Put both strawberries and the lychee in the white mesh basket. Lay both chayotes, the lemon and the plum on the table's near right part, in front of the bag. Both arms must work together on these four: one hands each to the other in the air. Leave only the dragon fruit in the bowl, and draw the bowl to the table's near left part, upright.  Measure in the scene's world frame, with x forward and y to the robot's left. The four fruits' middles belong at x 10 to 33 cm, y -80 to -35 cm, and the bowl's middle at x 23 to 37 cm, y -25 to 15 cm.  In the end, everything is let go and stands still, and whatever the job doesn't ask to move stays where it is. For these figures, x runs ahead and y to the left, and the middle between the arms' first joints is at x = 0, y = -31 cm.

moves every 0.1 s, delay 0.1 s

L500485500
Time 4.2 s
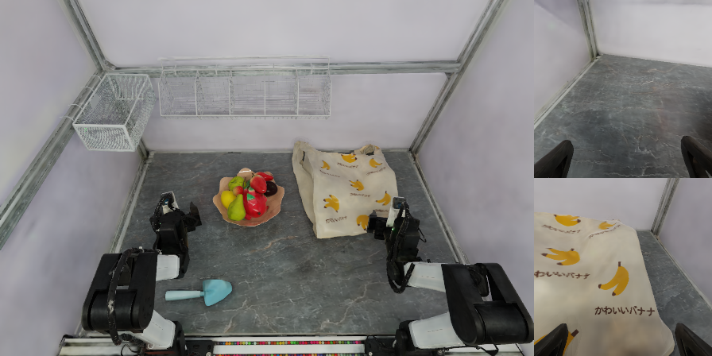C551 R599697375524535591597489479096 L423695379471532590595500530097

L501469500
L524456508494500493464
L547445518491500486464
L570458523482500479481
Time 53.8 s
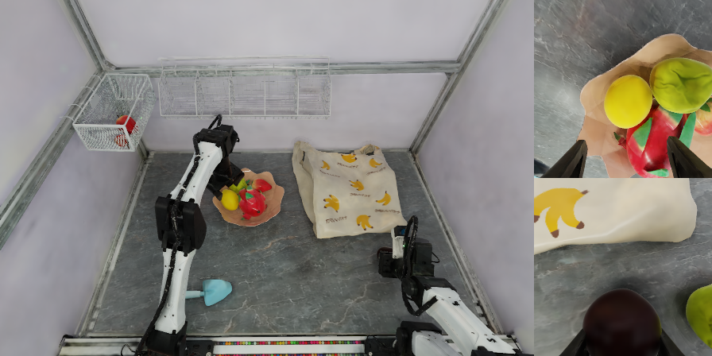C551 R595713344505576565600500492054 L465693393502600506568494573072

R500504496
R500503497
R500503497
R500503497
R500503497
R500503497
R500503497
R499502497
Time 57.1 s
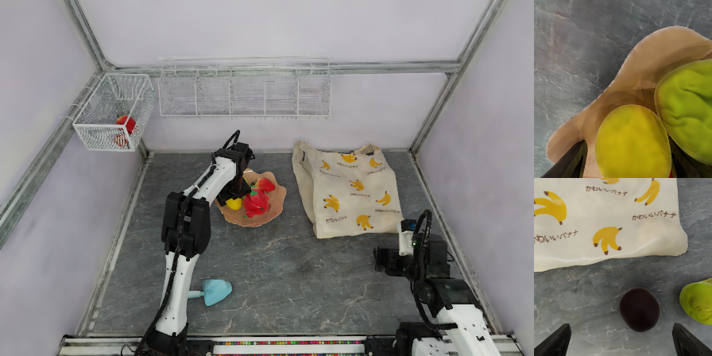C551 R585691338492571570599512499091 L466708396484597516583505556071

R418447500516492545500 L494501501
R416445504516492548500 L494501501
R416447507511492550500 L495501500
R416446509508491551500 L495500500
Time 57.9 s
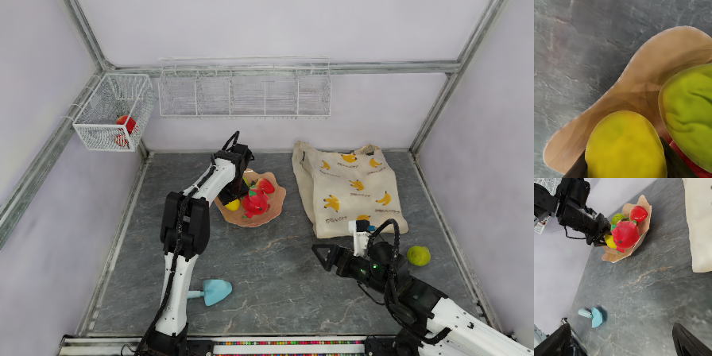C551 R534678336431537562561576522091 L465709396483597517583505555048

R472447517511497528500 L499484495500500500460
R485447510512499522500 L500471490500500500460
R493452506512500517500 L506452482500499496490
R496461504510500513500 L513434476501498491490
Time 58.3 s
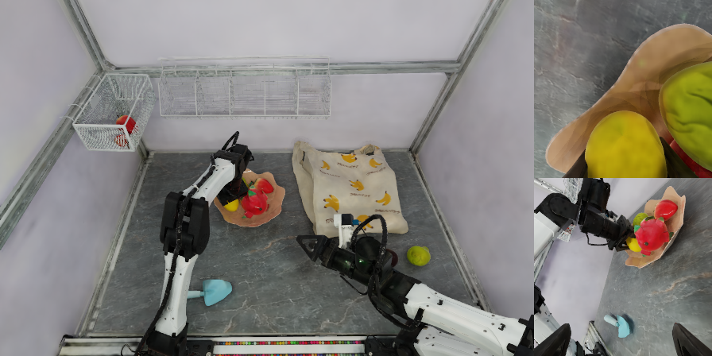C551 R525675340424524560546586524091 L464708394482597515583507555048

R497467503509500510500 L530421469503495481490
R498470503508500509500 L545417461503493471490
R498474503507500507500 L558425452500492464490
R499478502506500506500 L568433447498492460490
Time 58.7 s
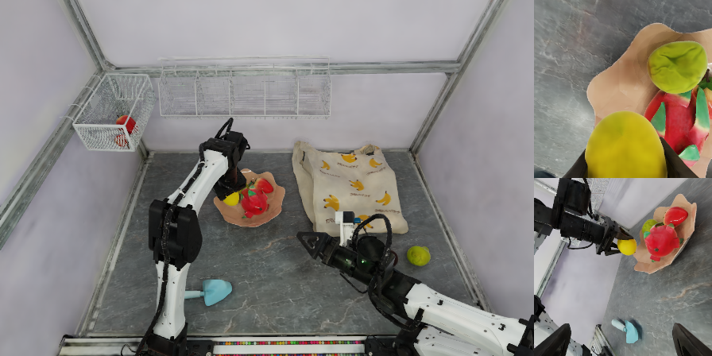C551 R524670340423518561541587527091 L468687387494598518580493559048

R499483502505500504500 L576451441493493458490
R499488502503500503500 L580465436488494456490
R499493502 L581479437486496457490
R499497501 L582485443486496457490
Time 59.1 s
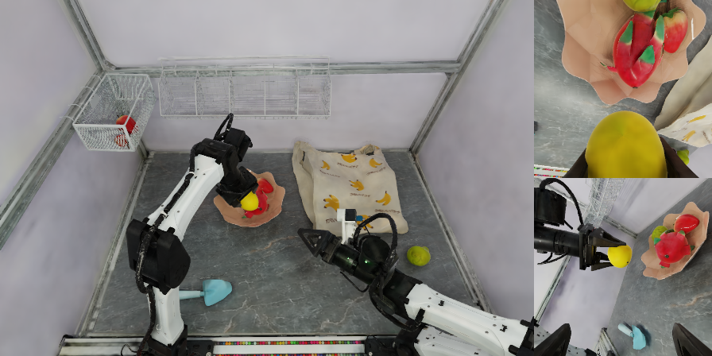C551 R524666340422512561537588530091 L485674369526595515569471566048

L570485457490497463490
L559482470493497468490
R500502500 L542480487497498476490
R500502500 L529481495499499482490
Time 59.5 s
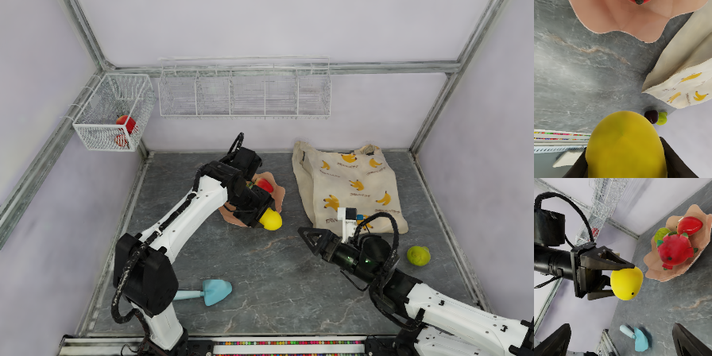C551 R524665341422510561536588531091 L501674355550586506556462573048

R500502500 L522483498500501487490
R500503500 L517485496500502490490
R500503500 L515486495500502491490
R500503500 L514487495500503492490
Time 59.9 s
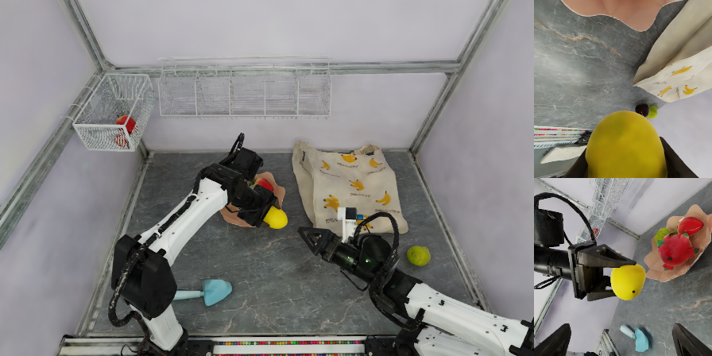C551 R524665341422510561536588531091 L504673356556583507552459575048

R500503500 L512488495500503493490
R500503500 L509491496500502495490
R500503500 L505494498501501497490
L502496499
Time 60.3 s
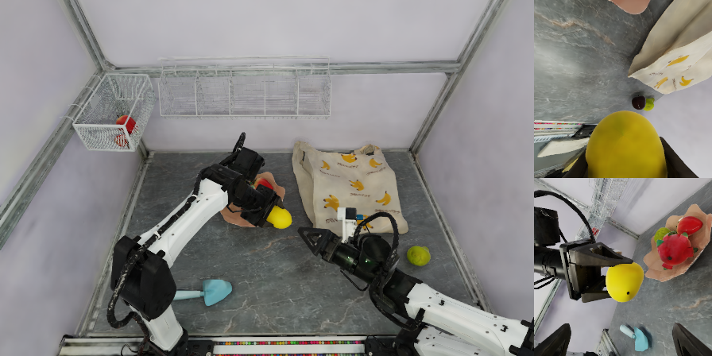C551 R524665341422511561536588531091 L507671355560579506551456574048

hold
hold
L499503500
L499503500
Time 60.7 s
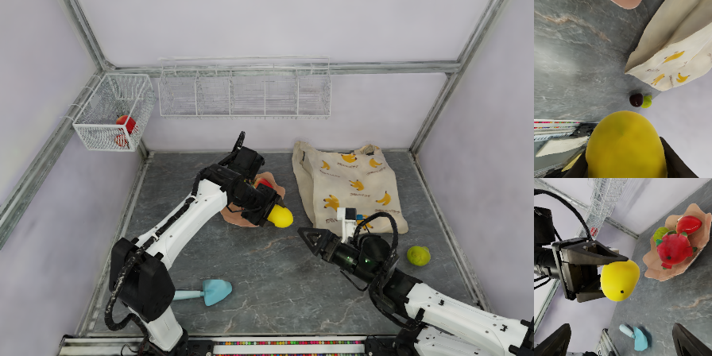C551 R524666341422511561537588531091 L507669354562578507550454573048

L499503500
L499503500
L499503500
L500502501
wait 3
R491500506
R482500513
R470498521
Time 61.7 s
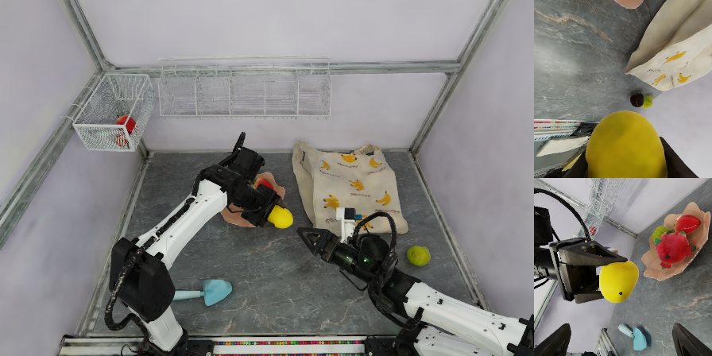C551 R523667342422513561538588529091 L507670354561579506550455574048

R464492526503500502500
R464486526505501504500
R467485526506501505500
R475485519506501505500
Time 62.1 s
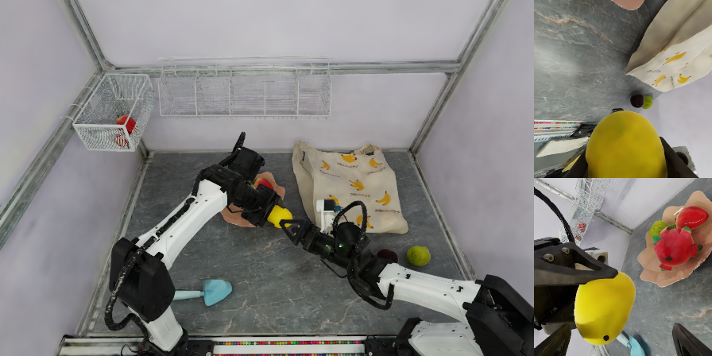C551 R512671350422518560540587527091 L507670354561579507550455574048

R482486514505501504500
R490486507504501504500
R495487503504501504500
R497490501503501503500
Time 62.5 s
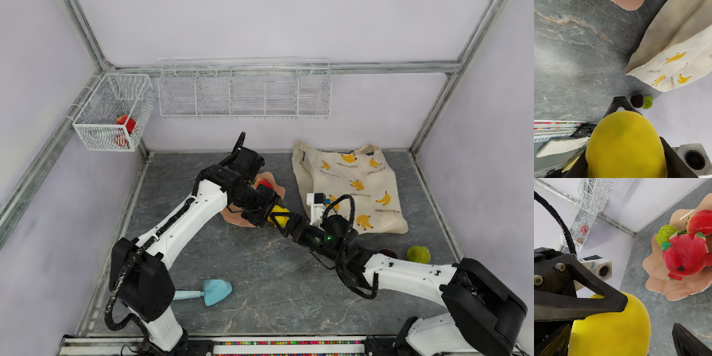C551 R507669354421515560539588529091 L507670354561579507550455574048

R498492500503501502500
R498494500502501502500
R497494500502501502500
R498494500502501502460
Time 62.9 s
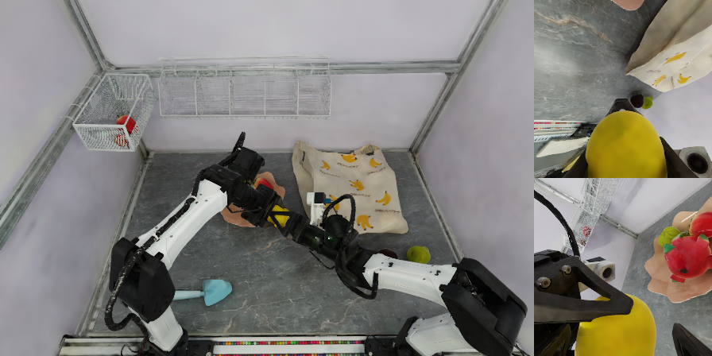C551 R507668354422514560538588530091 L507670354561579507550455574048

R499496501502501501460
R500497501501501501460
R500498501501500500460
R500498500501500500460
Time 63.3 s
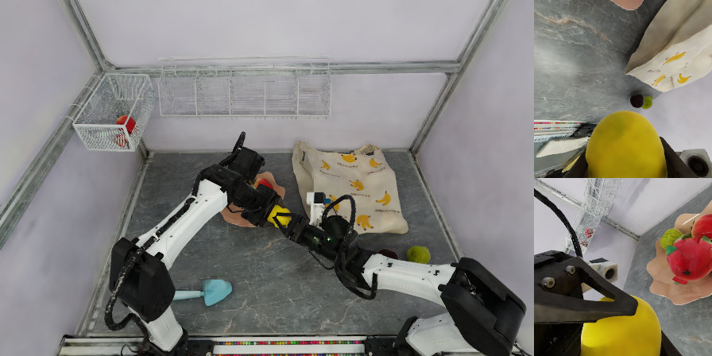C551 R506668354422512561538588530050 L507670354561579507550455573048

R499498500501500500460
R499498500501500500460
R499498500 L499500500499500500532
R499498500 L499500500499500500532
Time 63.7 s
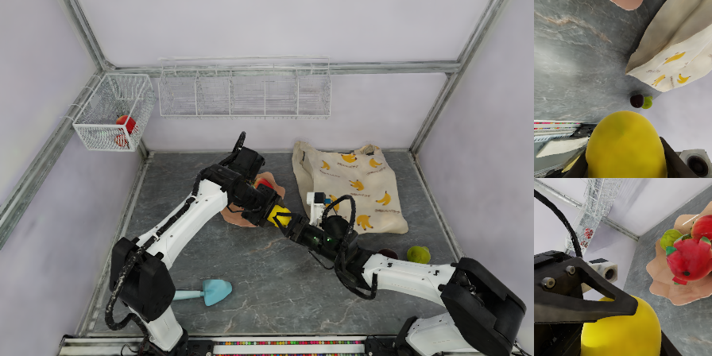C551 R506668355422512562538588530050 L507670355561579507550455573050

R511497490 L490489498499500500527
R524498481 L480477496
R546506474504500488490 L466477509502498505505
R562517472507502476490 L452483523504496509505
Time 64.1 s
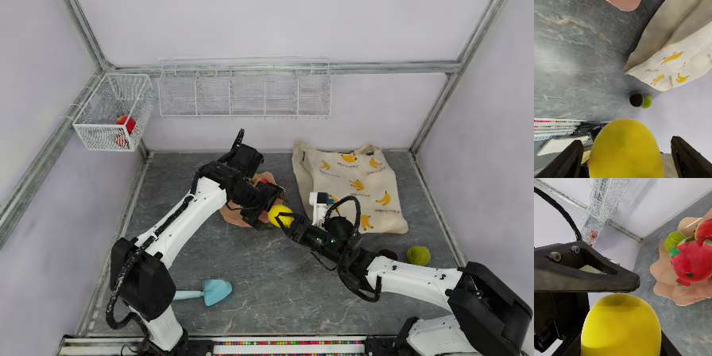C551 R509664352422509562536587533050 L506666356561579508550454573080

R567535481511503459490 L448506541505493516500
R565554488512504446490 L448530552505492523500
R564575493510502436490 L451546559505491526500
R568586494508502431490 L450548562506491527500
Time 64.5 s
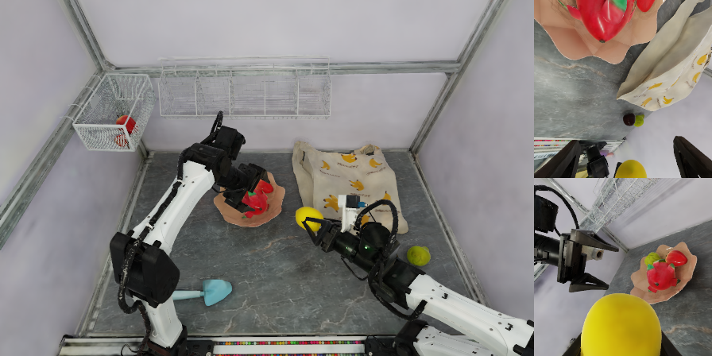C551 R528661348430517569560566545050 L492666370550585518549455574083

R576589493506498430490 L449541566508491525500
R580589489504494430490 L448534571510491524500
R581590487500490432490 L451532570509492523500
R577590484496486435490 L454533565508493522500
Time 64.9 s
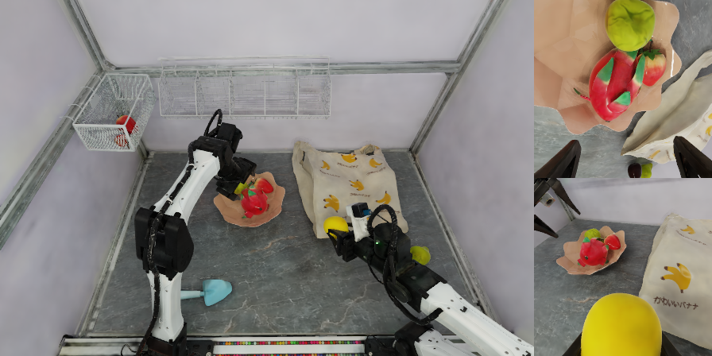C551 R550678350453544576588513547050 L480681391527593526552463577083

R556589483493487450490 L467532545505495517500
R535586482492488466490 L477530526503497513500
R515573482493490481490 L486516511502498509500
R507553489496494490490 L491505507503499506500
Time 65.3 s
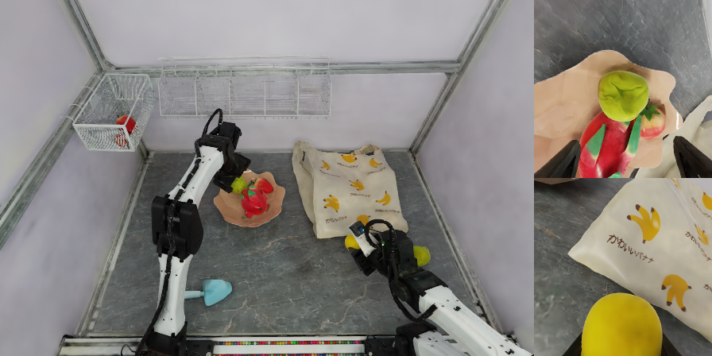C551 R567702347474565571580474554050 L472691405512594531553468578083

R503530495500497496490 L492503503501500504500
R501516498 L493504501500500503500
R502512496 L493504500
R503513492 L494504500
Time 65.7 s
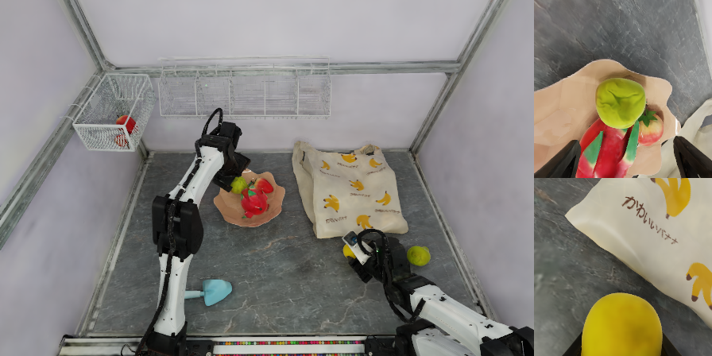C551 R567710347474566570576469557050 L471691406510594533553467578083

R504515490496500500490 L495504500
R504516488495500500490 L496504499
R504518486494500500490 L497504499
R504519486493500500490 L497504499
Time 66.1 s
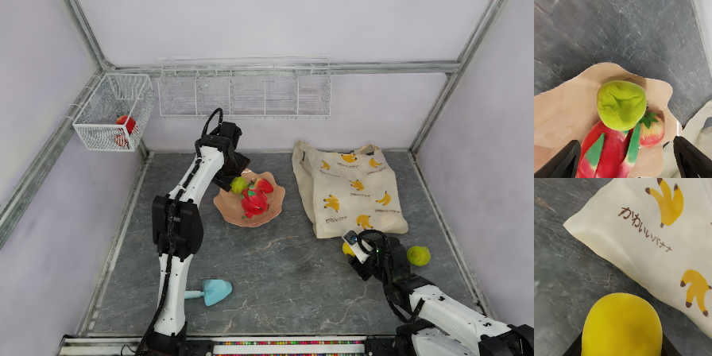C551 R567709348474564572576467556050 L471691406509594533554468578083

R504516488494500500490 L498503499
R501509492495500500490 L498503499
R500506494496500500490 L499502500
R500505495
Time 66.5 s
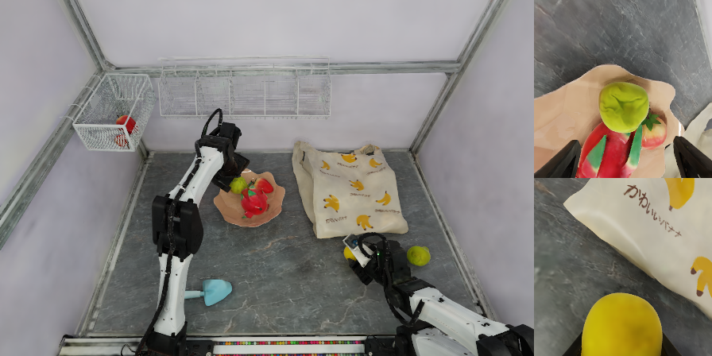C551 R568713346475567570576469557050 L470692406508594532554468578083

R500502497
R499501498
hold
hold
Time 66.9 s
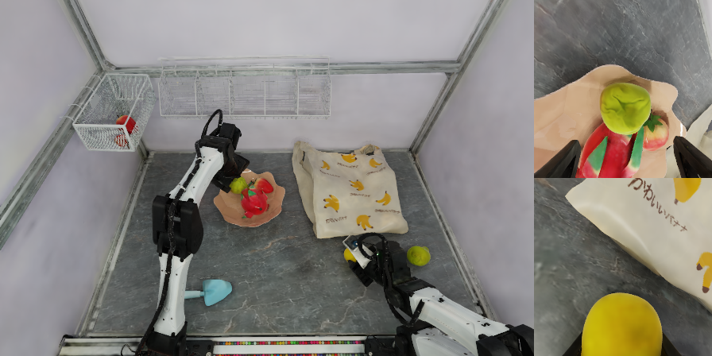C551 R568714345475568569576470558050 L470693406508594532554469578083

hold
hold
hold
hold
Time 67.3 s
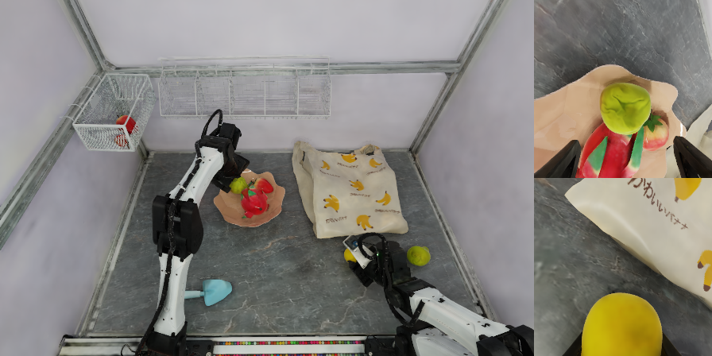C551 R568714345475569568576471557050 L470693406508594532554469578083

R500499501501500500526 L501510504
R500498501501500500526 L503523509
R500498501501500500522 L504537514
R500498501 L504548515
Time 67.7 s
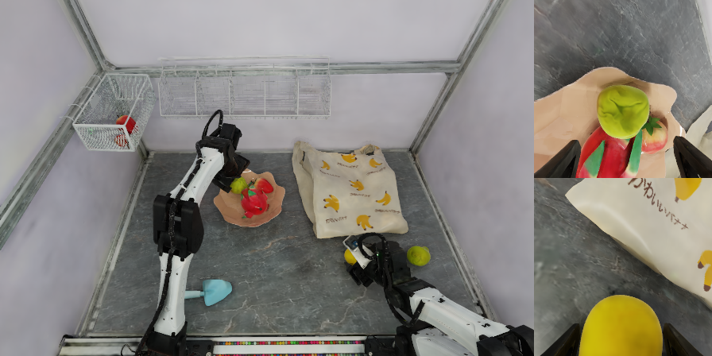C551 R568714345475568568576471557075 L471695408508594533554468578083

R502485497 L504543513
R503472493 L504531512
R502454490501500502500 L503513509
R501443488499501505500 L502502507503500499500
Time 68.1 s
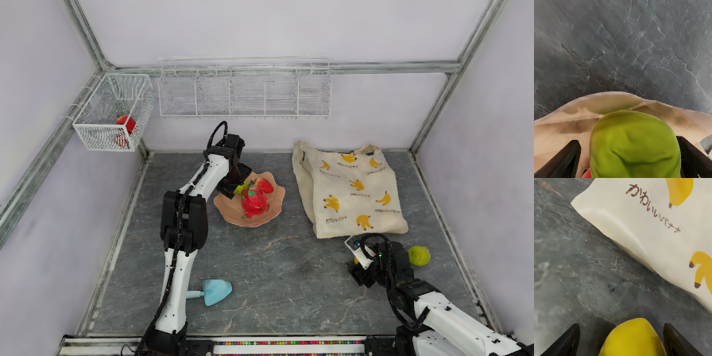C551 R569708344474567570577470557075 L471709411508595530554471579083

R489447484495503518517 L501499503
R478454481491504531517
R466463483489505544509
R457465487489506551500
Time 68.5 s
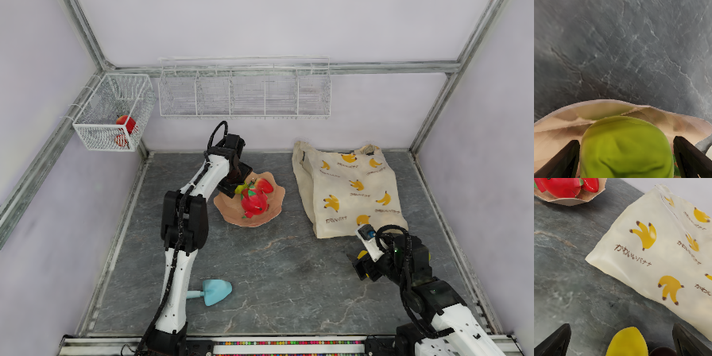C551 R565689341465558574583483553091 L472709412508594532554469578083

R450460491489506556500
R447455495489505559500
R447457497485503560500 L501498500501500500460
R447455499484501560500 L501497501501500500460
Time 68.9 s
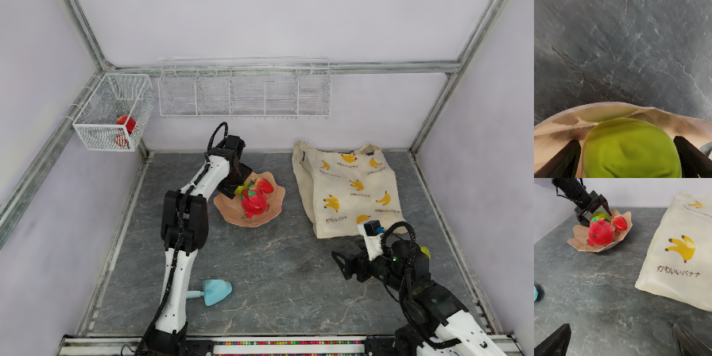C551 R551680337441542569581532549091 L472710412508595532554469578074

R444454502483498559500 L501496501501500500460
R443453504483496558500 L501496500501500500460
R453458511488497546500 L501481495501500500460
R464460517495498536500 L501466490501500500460
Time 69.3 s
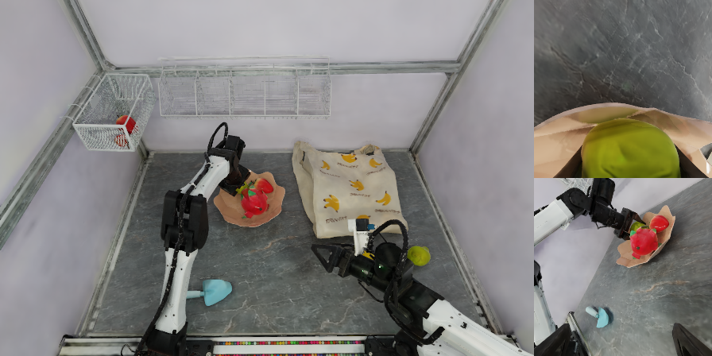C551 R533676336423524559552577537091 L472710412508594532554469578058

R481461514502500525500 L501446483
R491460508507500518500 L501427477
R497463503509500513500 L507414472501501496490
R498471502508500509500 L514411466500503492490
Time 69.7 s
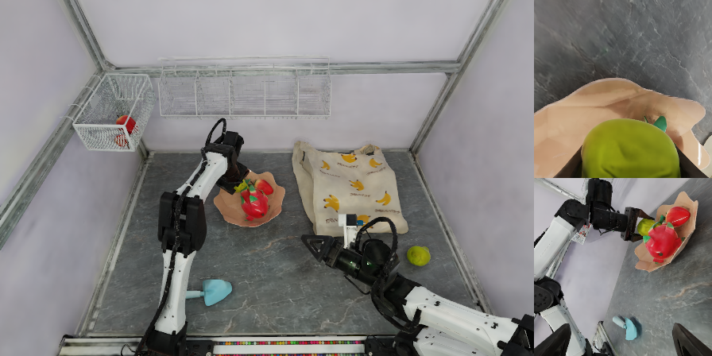C551 R526673340420513558536588530091 L471701408508595531554470579058

R499477502507500506500 L528416453496507484490
R499481502506500505500 L541424440491510478490
R499484501505500503500 L551436428487513473490
R499488501504500502500 L558443421485515469490
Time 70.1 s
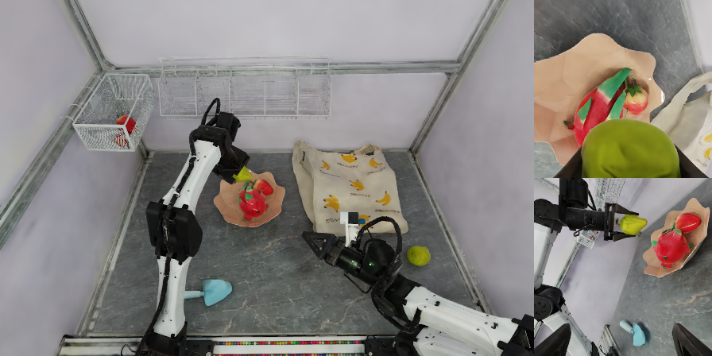C551 R526669340419507559532589533091 L477677399522593530554463576058

R499491501503500501500 L561463413483516468490
R499494501 L563480410482516467490
R499497501 L562498415483515468490
L563503426487513468490
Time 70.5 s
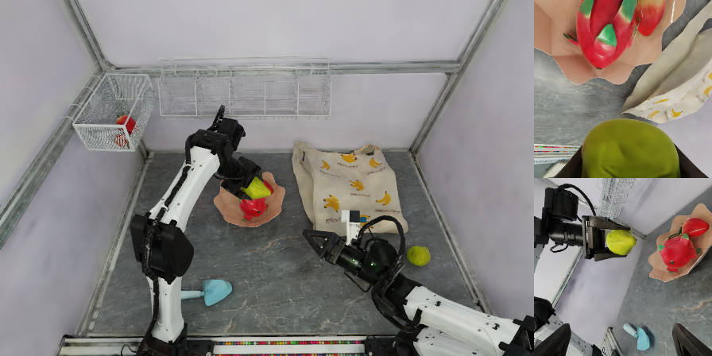C551 R526666340419504559530589535091 L492669373548587509555462575058

L554500447492510472490
L544494464495507476490
R500502500 L530485484500504482490
R500502500 L519483494501502487490
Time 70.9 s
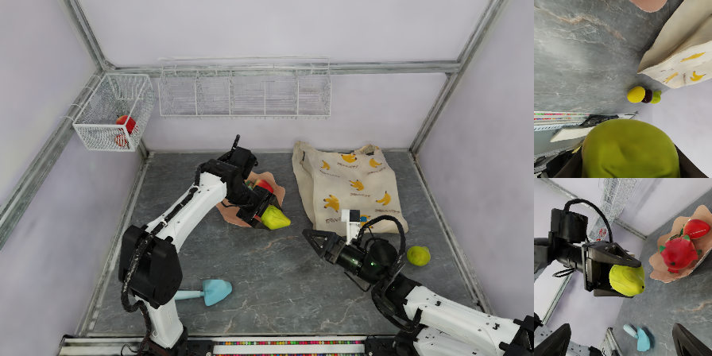C551 R526666340419503559530588536091 L505675355565576493554461575058

R500502500 L512483497501502491490
R500502500 L510485495500502493490
R500502500 L508487494499502494490
R500502500 L507487494499501495490
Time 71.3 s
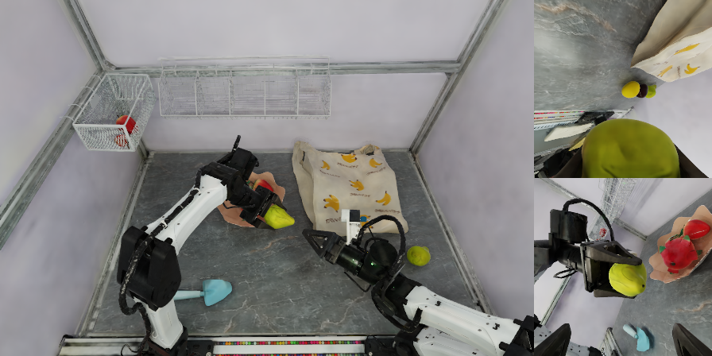C551 R526666340419503559530588536091 L507674355569572494552457574058

R500502500 L506488494500501496490
R500502500 L504490496500501497490
R500502500 L503494498
R500502500 L501498500
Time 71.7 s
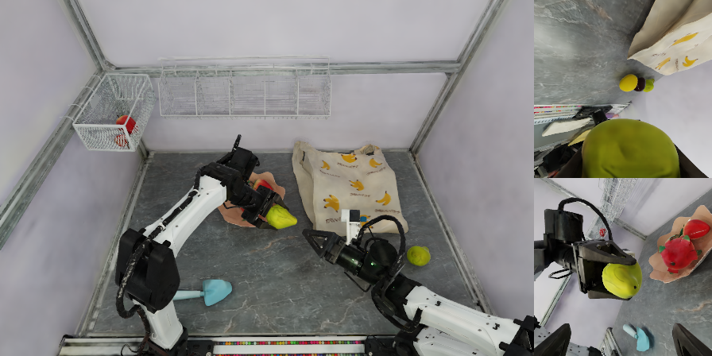C551 R526666340419504559530588536091 L508671353572569493551455574058

hold
hold
hold
R490498505497502497500
R479495510495504494500
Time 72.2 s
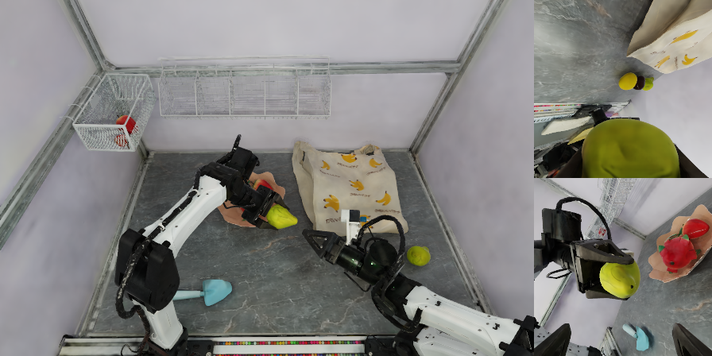C551 R526666340419504559531588536091 L509670353572569493550455574058

R468495518495505493500
R467501526495507493500 L499502501
R470512532495507494500 L499502500
R472514532497506496500 L499502500
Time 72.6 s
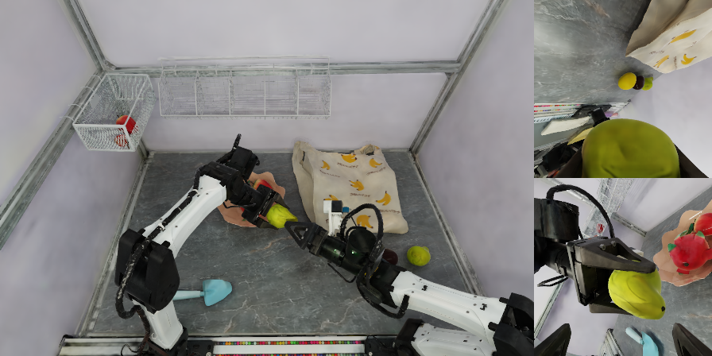C551 R514663345419511558535588532091 L509670353572569493550455574058

R480508526499505499500 L499502500
R485499519501504501500 L499502500
R493491512503503503500 L500502500
R497489507503503504500 L499502500
